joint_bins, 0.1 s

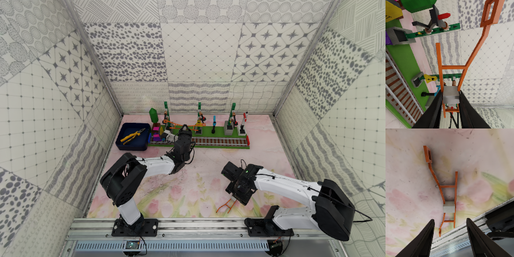R joints 48 73 41 -57 1 88, 122 -167 57, 1 1 -100, -65 -76 -1, 59. L joints -41 98 50 41 -42 -85, 423 86 217, 99 1 -11, 11 -15 98, 28. Camera -135 44 878, 64 0 -76, 0 -100 0

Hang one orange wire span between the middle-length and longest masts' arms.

129 129 128 128 129 129 164 131 135 135 130 130 127 0
